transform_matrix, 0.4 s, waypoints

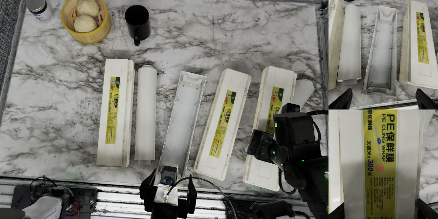R 205 -282 144, 30 -11 -95, -20 -98 5, 83. L 99 -23 157, 74 -13 -66, -9 -99 10, 86. Camera 143 -1 780, 21 2 -98, 7 -100 0
right matrix: 0.933 -0.204 0.297 0.205 -0.178 -0.978 -0.112 -0.282 0.313 0.052 -0.948 0.144; gripper: 0.083
left matrix: 0.672 -0.089 0.736 0.099 0.013 -0.991 -0.132 -0.023 0.741 0.098 -0.665 0.157; gripper: 0.086

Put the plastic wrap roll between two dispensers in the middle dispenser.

right matrix: 0.932 -0.168 0.321 0.207 -0.157 -0.986 -0.061 -0.275 0.327 0.007 -0.945 0.148; gripper: 0.069
left matrix: 0.853 -0.003 0.521 0.221 -0.008 -1.000 0.008 0.037 0.521 -0.011 -0.853 0.149; gripper: 0.080
